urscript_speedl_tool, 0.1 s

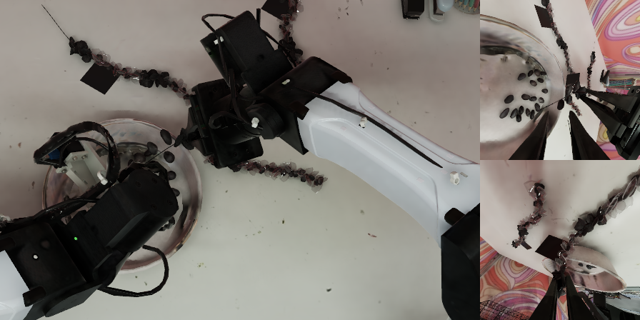R -3 760 315, -47 87 14, 32 31 -90, 10. L -57 748 251, 24 67 70, 60 -67 43, 27. Camera 853, 7 94 35, 100 -7 0

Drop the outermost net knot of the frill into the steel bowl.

speedl(in_tool([0.000, 0.000, 0.000, 0.00, 0.00, 0.00]), a=5) # right
rq_move(255) # right
speedl(in_tool([-0.006, -0.002, 0.028, -0.01, 0.02, 0.00]), a=5) # left
rq_move(177) # left
